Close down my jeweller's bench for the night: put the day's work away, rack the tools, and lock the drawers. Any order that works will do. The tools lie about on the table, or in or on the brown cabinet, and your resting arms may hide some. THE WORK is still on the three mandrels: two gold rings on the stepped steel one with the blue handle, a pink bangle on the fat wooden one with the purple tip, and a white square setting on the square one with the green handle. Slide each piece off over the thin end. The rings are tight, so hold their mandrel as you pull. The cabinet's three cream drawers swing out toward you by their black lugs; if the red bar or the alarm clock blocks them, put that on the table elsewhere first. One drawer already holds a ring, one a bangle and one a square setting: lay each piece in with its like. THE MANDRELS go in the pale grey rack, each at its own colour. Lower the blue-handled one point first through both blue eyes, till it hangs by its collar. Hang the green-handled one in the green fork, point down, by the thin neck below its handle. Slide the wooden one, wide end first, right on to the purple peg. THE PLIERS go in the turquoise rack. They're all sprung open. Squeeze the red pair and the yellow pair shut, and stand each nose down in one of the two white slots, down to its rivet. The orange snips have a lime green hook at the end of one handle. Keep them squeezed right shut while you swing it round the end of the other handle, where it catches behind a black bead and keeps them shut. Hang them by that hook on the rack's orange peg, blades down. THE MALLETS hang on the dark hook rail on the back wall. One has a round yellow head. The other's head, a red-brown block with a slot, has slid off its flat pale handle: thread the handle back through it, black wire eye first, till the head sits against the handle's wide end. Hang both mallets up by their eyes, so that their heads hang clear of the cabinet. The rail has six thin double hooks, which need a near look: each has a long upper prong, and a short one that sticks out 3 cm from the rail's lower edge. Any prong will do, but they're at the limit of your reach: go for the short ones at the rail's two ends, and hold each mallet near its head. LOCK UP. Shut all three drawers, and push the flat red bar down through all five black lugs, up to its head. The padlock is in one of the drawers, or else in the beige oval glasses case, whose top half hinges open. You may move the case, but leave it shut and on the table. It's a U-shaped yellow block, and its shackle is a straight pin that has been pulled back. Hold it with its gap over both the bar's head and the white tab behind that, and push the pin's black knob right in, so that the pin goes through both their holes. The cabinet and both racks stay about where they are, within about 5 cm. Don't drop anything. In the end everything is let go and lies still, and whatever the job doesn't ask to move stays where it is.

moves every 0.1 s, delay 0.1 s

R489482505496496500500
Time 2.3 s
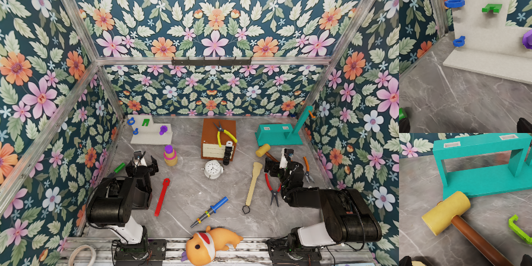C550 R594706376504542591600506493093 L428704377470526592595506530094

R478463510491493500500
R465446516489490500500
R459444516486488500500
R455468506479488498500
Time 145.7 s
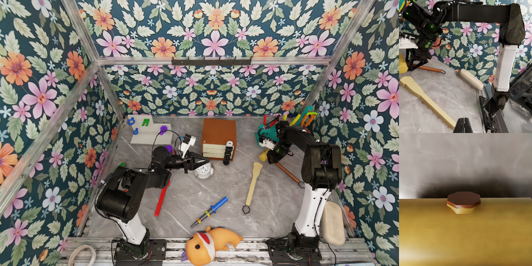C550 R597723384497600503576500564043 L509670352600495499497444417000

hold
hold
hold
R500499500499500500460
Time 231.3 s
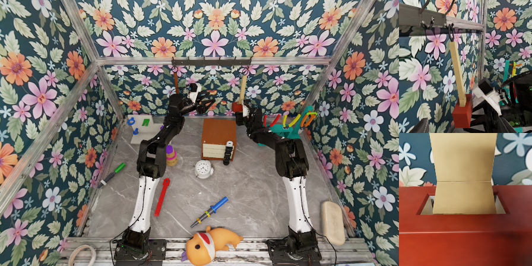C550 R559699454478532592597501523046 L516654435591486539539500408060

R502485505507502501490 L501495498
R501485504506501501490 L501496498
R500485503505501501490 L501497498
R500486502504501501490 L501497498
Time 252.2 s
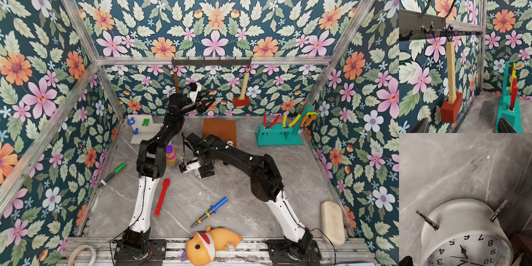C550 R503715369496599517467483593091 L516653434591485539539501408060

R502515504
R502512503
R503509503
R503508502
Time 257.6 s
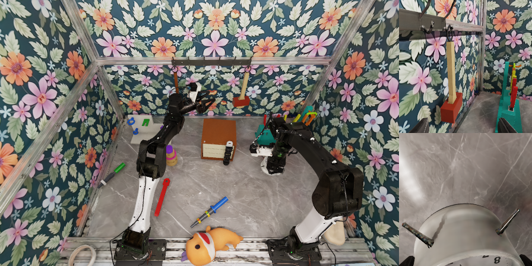C550 R584696363502600501533498594086 L516653434591485539539501408060

R514527530500511501490
R511525532502511501490
R508521533503510501490
R504509529505508501490
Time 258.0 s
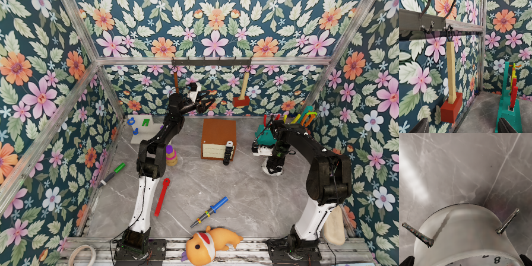C550 R589709368502600494541504591086 L516653434591485539539501408060

R503505526506507501490
R502503522506507501490
R502505520505506501490
R502505518504506501490
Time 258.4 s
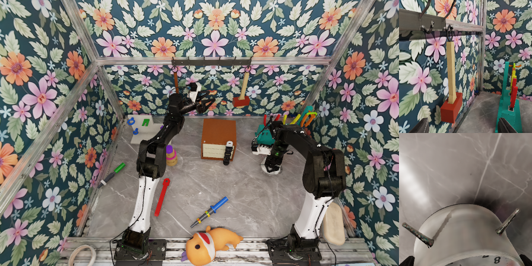C550 R590714373502600496544503590086 L516653434591485539539501408060

R501500515504505500490
R500498513504504500490
R499498511504503500490
R499500510504503500490
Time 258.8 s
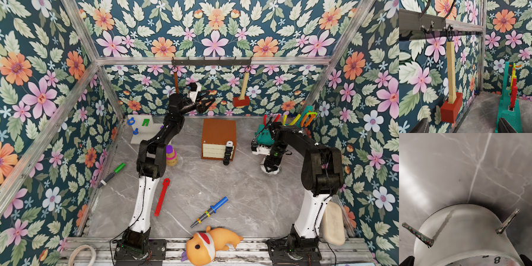C550 R590717375502600497546502589086 L516653434591485539539501408060

R500503508503503500490
R500506506502503500490
R500507503501503500490
R500507502
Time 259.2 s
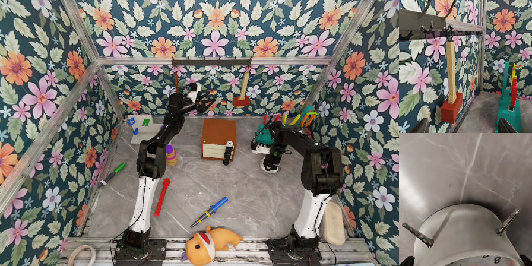C550 R590717377502600500546499589086 L516653434591485539539501408060

R500507500
R500506499
R500506498498503500490
R500506498498503500490
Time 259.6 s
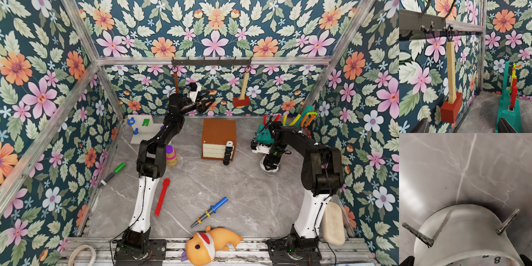C550 R590717377502600501546498589086 L516653434591485539539501408060

R500506498498503500490
R500506497
R500506497
R500506497
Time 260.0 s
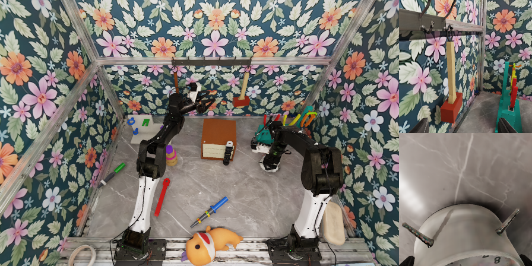C550 R590717378502600501548498588086 L516653434591485539539501408060

R500506497
R500506496
R500505496
R500505496
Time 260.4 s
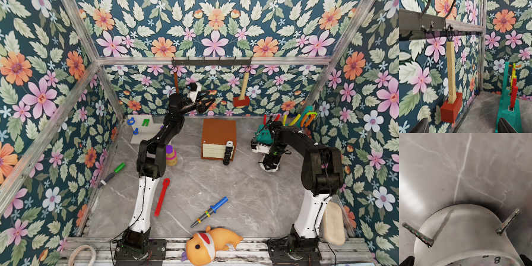C550 R590717378502600501549498587086 L516653434591485539539501408060

R500505496498500500514 L496500486499499500500
R500505496498500500507 L491501472497498499500
R500505496498500500507 L490496468498497499500
R500488500 L488472462504496497500
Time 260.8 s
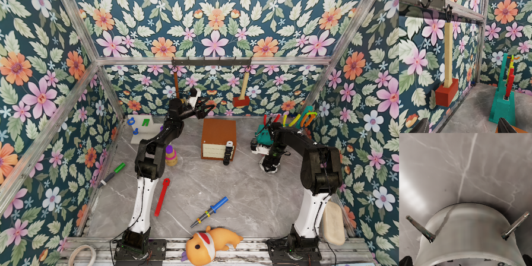C550 R590721376502600497549502587092 L515665429591493540540491409060

R499470504503499501500 L487457458508495495500
R499464505503499501500 L488459459508495496500
R499457505504499501500 L489467459506494496500
R500454504504499500500 L491476459503493496500
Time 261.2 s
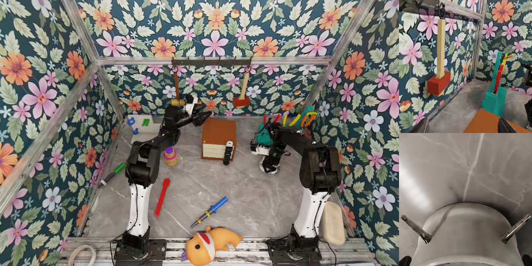C550 R590718376501600495549503587092 L510660417589491544544492410060

R500453502504499500500 L493485458500493496500
R500459502505499500500 L496487458499492495500
R500466502505499500500 L496488458498490495500
R500472501505499500500 L496490459498488495500
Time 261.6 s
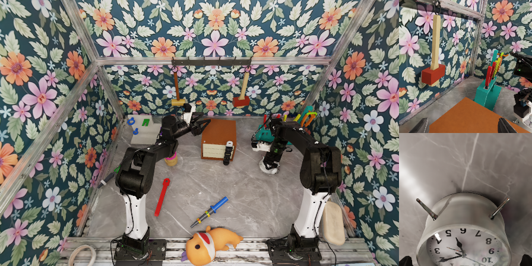C550 R590713376501600495549504587092 L509663404586493551549484414060

R500475503505499500500 L498492461497486496495
R500475505506499500500 L499495463496484496495
R500475505506499500500 L499496470496485497500
R500478505506499500500 L500501473494483497500
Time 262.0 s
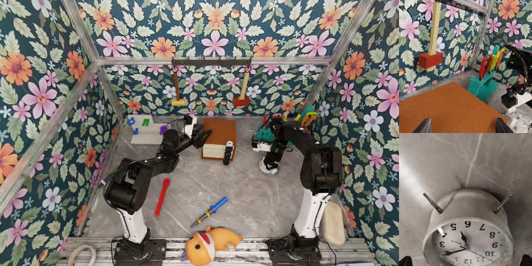C550 R590710376501600495549503587092 L511667390580498560558477422056

R500485503504500500500 L500507476493480498500
R500494501 L499507482493483499500
L501513483492481500500
R500504500 L502516485491478501500
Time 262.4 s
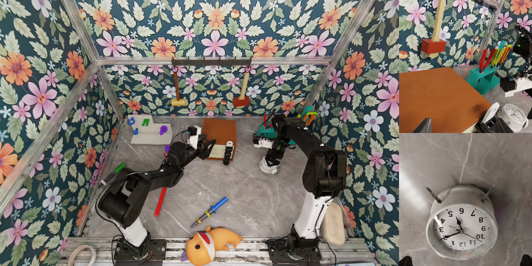C550 R590705376501600500549500587092 L514671382572503570568472432056

R500504500 L498513489493481501500
R500503501 L502516488493480502500
R500503501 L502519490493477503500
R500503501 L504526490493473505500
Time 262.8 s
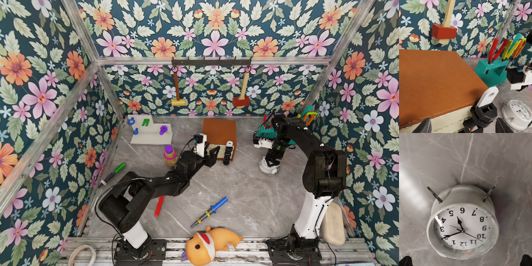C550 R590705376501600500549500587092 L517678377559511580579470447056

R500503501 L510534487492473507500
R500503501 L508540494493471510500
R500503501 L507537499495469511500
R500503501 L500519503498476507500
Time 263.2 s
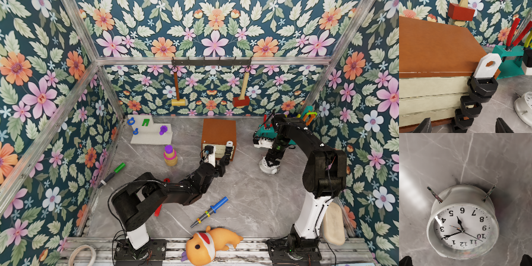C550 R590705376501600500549500587092 L526691371540523589591475466056

R500503500 L500518502501476507500
R500502500 L503521501502476508500
L504518502502480507500
L508522498502482508500
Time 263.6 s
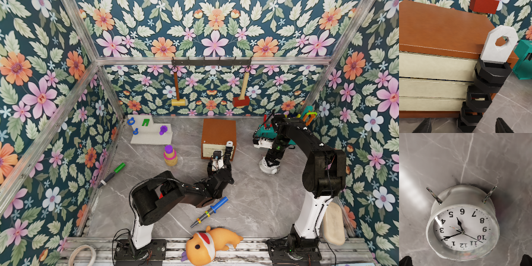C550 R590706377501600499549500587092 L530699371521525594597483483056

L504518500503482508500
L507517503505482508500
L503513500503487506500
L501511499503488506500
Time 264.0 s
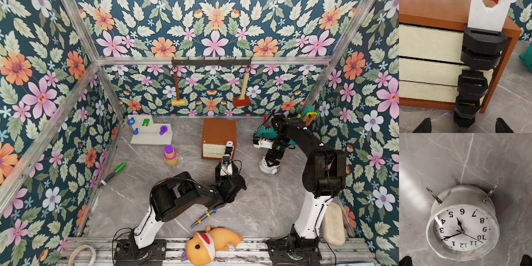C550 R590706377501600499549500587092 L534705371507523597599491495056

L500507500503489505500
L503507501503490505500
L503509498502491506500
L501509497502492506500
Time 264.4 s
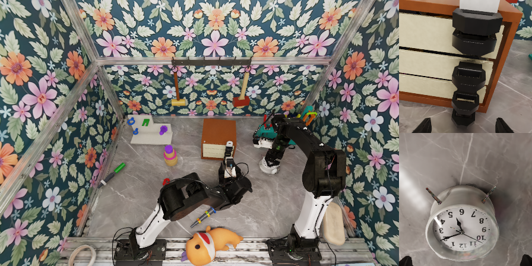C550 R590706377501600499549500587092 L536708372499521598600494503056

L501507498502493505500
L501507498502493504500
L502507499502493504500
L501506498502494504500
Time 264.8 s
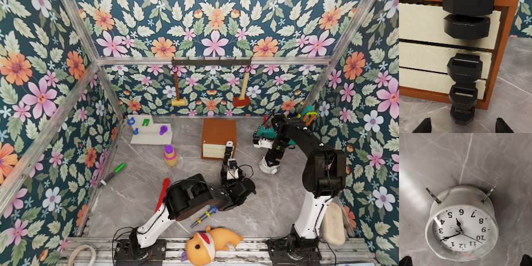C550 R590706377501600499549500587092 L537710372494519598600497507056

L499505498501495504500
L497503497501496503500
L498501498501497502500
L498500498501498502500
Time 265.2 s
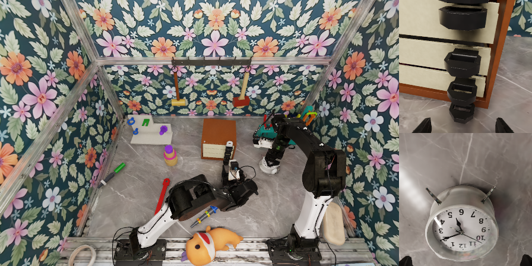C550 R590706377501600499549500587092 L537711372491519598600498509056

L499500498
L499501498
hold
hold
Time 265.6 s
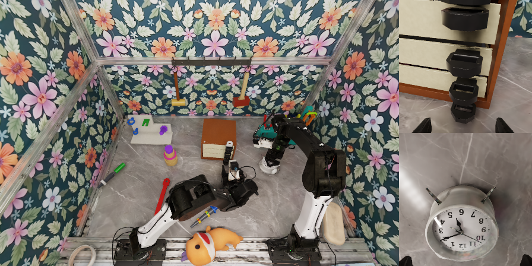C550 R590706377501600499549500587092 L537711371490518598599499510056

hold
hold
hold
hold
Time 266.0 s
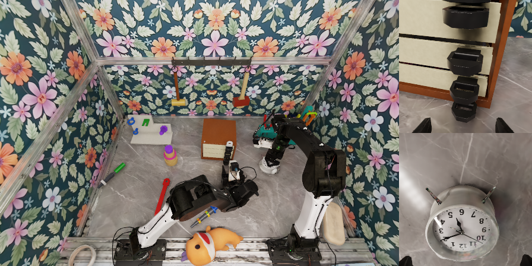C550 R590706377501600499549500587092 L537711371489517598599499511056

L499501510
L497503518
L497504524
L497503521
L498502519
